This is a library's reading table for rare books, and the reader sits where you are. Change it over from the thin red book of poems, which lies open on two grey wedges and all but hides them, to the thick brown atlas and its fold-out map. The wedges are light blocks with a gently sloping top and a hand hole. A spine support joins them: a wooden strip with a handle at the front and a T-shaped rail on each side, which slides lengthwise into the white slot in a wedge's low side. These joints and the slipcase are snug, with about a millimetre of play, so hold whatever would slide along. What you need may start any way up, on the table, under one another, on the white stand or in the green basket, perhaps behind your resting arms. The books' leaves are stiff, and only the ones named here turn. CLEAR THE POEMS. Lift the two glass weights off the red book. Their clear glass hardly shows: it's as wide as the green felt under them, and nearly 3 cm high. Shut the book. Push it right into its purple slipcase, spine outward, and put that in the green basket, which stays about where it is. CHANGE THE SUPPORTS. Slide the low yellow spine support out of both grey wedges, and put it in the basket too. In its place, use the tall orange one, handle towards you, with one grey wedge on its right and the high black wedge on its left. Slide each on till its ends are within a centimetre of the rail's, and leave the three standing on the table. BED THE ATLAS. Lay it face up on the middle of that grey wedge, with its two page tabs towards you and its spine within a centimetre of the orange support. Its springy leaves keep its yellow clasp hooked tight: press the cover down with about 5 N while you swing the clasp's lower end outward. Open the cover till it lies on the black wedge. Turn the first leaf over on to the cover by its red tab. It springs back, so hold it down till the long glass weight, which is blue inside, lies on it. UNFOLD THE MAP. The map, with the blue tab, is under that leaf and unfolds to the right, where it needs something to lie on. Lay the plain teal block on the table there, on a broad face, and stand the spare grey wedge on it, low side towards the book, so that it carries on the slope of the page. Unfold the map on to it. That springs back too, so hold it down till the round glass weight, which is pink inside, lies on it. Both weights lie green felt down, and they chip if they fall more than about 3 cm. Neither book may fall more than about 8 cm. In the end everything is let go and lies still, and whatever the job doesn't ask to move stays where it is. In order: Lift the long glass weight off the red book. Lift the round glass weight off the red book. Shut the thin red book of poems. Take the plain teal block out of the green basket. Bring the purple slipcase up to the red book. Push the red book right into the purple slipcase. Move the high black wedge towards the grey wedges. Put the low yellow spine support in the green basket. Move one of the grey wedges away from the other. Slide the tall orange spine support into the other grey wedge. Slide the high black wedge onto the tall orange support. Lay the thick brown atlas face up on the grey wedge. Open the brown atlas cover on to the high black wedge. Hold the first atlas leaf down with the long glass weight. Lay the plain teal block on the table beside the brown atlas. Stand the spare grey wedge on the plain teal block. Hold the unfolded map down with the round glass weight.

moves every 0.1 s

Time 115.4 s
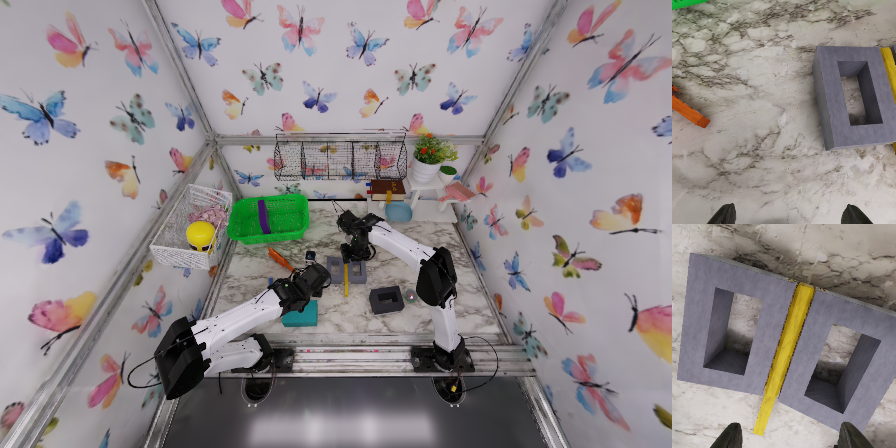C550 R511694361484598506596515524050 L479691340506575565599503487056

R495515511492529485521 L548514479508491494494
R498524509492524484518 L551519485507490494494
R502530508493516486518 L552521494507488494490
R504531507495510488509 L552521500507488493494
R508519504498505491505 L543519504506489494492
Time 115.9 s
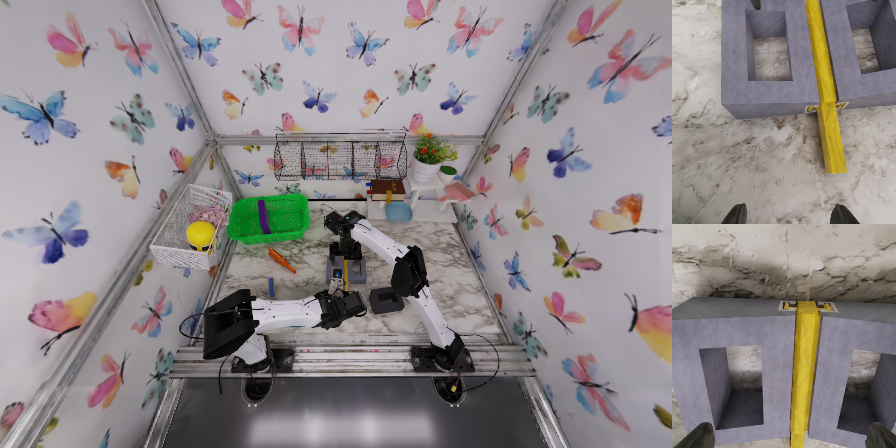C550 R506703365494600498600506502077 L501704332504575566600503491044

R507508505501503494500 L535518504505490496495
R508501505503502495500 L521513503505492499495
R508501505503502495500 L512511502504494501500
R508501505503502495500 L502504502504495502500
R508501505503501495500 L497499503504496502500
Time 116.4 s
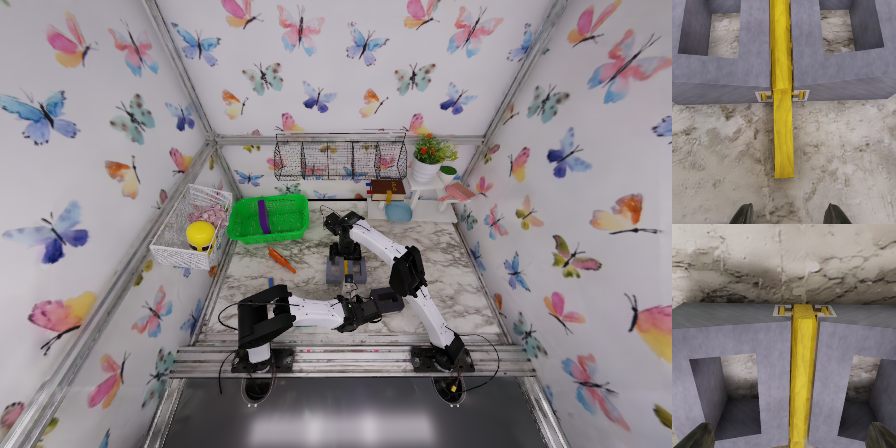C550 R506704366496600498600504500077 L510711331502574567600501496038

R507501504502501496500 L496495503504497502500
R505500503501501497500 L495495503504498502500
R503500502 L495495502504498502500
L495496502504498502500
R500503501 L495496502503498502500
